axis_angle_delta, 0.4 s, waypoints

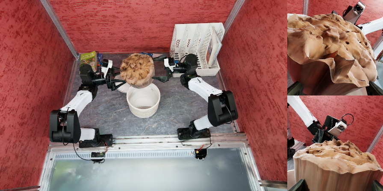R 285 -68 327, 3 100 4, 94 -5 35, 89. L 280 99 285, 10 -99 -2, -96 -10 28, 87. Camera -198 18 957, 46 -3 -89, -8 -100 -1

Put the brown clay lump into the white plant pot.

right position: -6.6 -0.7 -0.7; rotation: 0.17 -0.98 0.04 3.7
left position: -6.4 -2.1 3.7; rotation: -0.30 -0.92 -0.24 11.7; gripper: 8.6
